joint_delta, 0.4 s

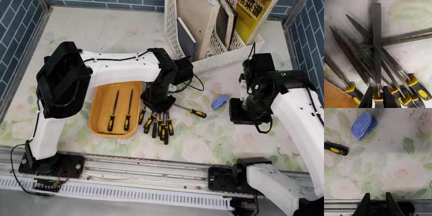R joints 9 61 48 -70 1 7, 171 -281 116, 11 0 -99, 3 -100 0, 25. L joints -55 125 96 -66 3 -25, 215 -20 31, -10 6 -99, -50 -87 0, 17. Camera -96 -63 710, 43 3 -90, 9 -100 0

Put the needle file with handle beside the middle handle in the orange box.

R500500500500500500501 L504500489511505502499
